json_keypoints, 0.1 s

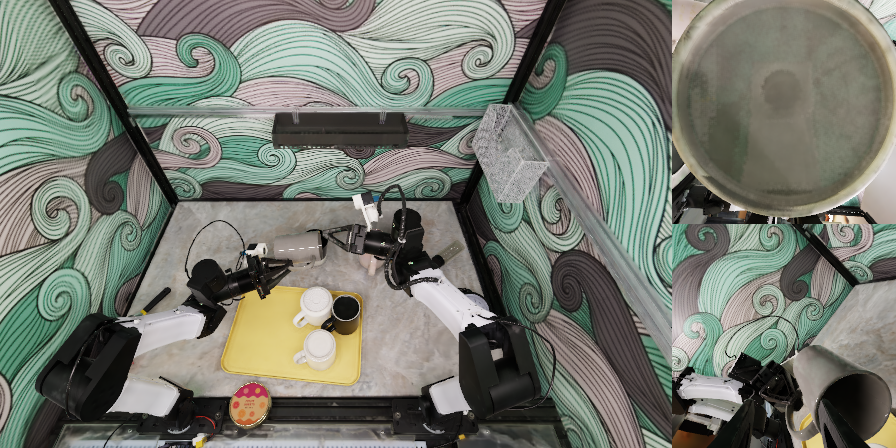R 330 -53 315, 25 97 -3, 59 -18 -79, 47. L 287 50 242, 35 -94 6, 18 13 97, 14. Camera -133 -67 898, 65 0 -76, 0 -100 0
{"right": {"points": [299.2, -168.7, 318.5, 310.0, -46.8, 341.8, 349.2, -58.6, 288.8]}, "left": {"points": [245.4, 162.7, 235.1, 290.4, 52.6, 258.2, 284.3, 48.3, 225.6]}}

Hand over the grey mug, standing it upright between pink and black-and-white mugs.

{"right": {"points": [293.7, -173.9, 329.0, 303.7, -52.6, 356.2, 346.4, -63.6, 304.7]}, "left": {"points": [245.6, 162.3, 258.5, 286.7, 53.3, 289.1, 286.1, 49.4, 269.5]}}
